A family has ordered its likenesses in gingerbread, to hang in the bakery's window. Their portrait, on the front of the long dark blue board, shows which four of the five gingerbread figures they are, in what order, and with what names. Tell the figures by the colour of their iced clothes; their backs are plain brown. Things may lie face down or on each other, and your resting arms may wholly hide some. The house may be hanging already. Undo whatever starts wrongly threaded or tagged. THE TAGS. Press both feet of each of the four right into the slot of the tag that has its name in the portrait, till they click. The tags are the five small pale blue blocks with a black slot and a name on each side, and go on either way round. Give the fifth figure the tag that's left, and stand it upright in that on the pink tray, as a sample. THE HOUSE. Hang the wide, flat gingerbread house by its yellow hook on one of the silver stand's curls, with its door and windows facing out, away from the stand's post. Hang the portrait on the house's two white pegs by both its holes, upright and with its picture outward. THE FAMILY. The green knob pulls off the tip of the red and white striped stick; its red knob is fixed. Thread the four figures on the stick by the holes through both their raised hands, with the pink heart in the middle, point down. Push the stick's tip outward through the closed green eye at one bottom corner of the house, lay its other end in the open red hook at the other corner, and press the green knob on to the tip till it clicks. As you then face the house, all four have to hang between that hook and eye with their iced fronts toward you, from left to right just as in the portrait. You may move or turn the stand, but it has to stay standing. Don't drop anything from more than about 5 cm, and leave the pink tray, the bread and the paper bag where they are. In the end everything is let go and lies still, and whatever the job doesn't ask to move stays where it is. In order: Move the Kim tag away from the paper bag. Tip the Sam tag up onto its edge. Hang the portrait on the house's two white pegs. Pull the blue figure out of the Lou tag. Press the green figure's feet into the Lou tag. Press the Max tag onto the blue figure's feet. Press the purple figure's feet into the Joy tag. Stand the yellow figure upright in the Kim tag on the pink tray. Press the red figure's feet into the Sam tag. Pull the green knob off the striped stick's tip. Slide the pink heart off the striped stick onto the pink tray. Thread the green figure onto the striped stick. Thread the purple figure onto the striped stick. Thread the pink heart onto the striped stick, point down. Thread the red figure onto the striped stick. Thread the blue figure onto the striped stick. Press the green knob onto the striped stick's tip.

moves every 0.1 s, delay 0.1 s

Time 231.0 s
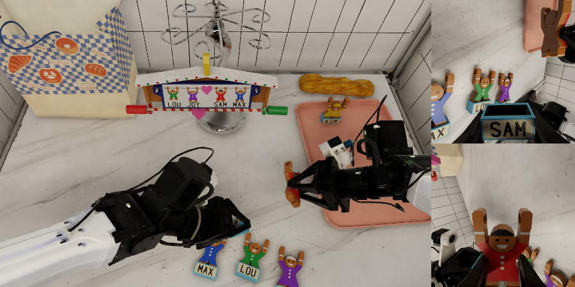C556 R540648323422558522555581479035 L514647303574566511566425506047

R458464504507500524490 L494460496501498475490
R457462505507500525490 L495458494501499474490
R460463504508499523490 L495461494501499476490
R459460504509499524490 L494458494501499476490
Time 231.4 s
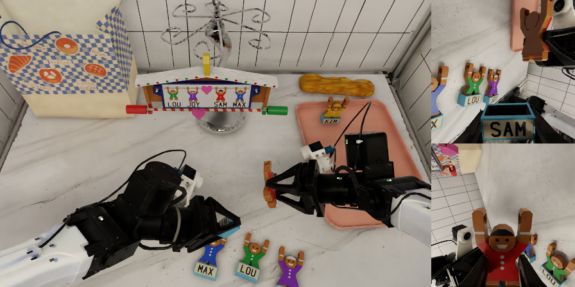C556 R528645322413544523539589477035 L509643302584553513552415513047

R458456505510500525490 L493457494502499475490
R462459504509499523490 L493460494502499476490
R461459505509500524490 L492460494502499476490
R462459506509502524490 L492459494503499476490
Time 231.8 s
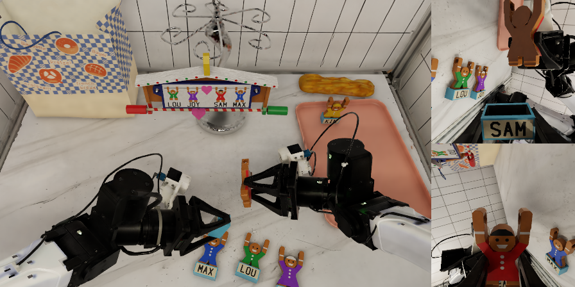C556 R514639321406524523519596478035 L505637301591538515535408519047

R464461505509502522490 L492460494503499478490
R469460505510502521490 L492461498504500478490
R475459506511503519490 L493462502505500479490
R483465505510503516490 L495467502505500483490
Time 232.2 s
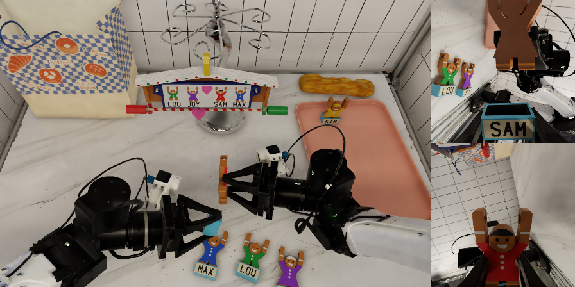C556 R504636320403511523506597477035 L502633301595525518521405523047

R491470503509503512490 L499473503506502487490
R497474504509503508490 L501478505506502490490
R499479503508502506490 L500482507506502492490
R499483501507501504490 L500481507507502492490
